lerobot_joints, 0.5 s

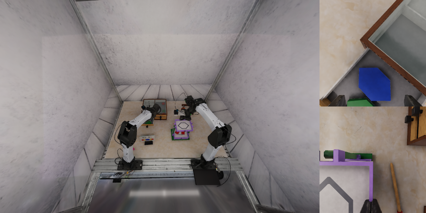R joints 18 103 102 -82 -23 -72, 319 -135 215, 0 41 -91, 100 2 1, 4. L joints -30 109 89 -56 -33 -66, 400 185 140, 45 38 -81, 65 -76 0, 69. Camera -117 59 902, 65 -1 -76, -1 -100 0
{"right_j1.pos": 18.1, "right_j2.pos": 102.8, "right_j3.pos": 102.4, "right_j4.pos": -81.7, "right_j5.pos": -23.0, "right_j6.pos": -72.3, "right_grip.pos": 4, "left_j1.pos": -29.8, "left_j2.pos": 109.3, "left_j3.pos": 89.0, "left_j4.pos": -56.4, "left_j5.pos": -33.0, "left_j6.pos": -66.4, "left_grip.pos": 78}

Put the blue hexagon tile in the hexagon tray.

{"right_j1.pos": 18.2, "right_j2.pos": 104.2, "right_j3.pos": 100.0, "right_j4.pos": -80.2, "right_j5.pos": -22.9, "right_j6.pos": -72.3, "right_grip.pos": 0, "left_j1.pos": -29.8, "left_j2.pos": 109.3, "left_j3.pos": 89.0, "left_j4.pos": -56.4, "left_j5.pos": -33.0, "left_j6.pos": -66.4, "left_grip.pos": 79}
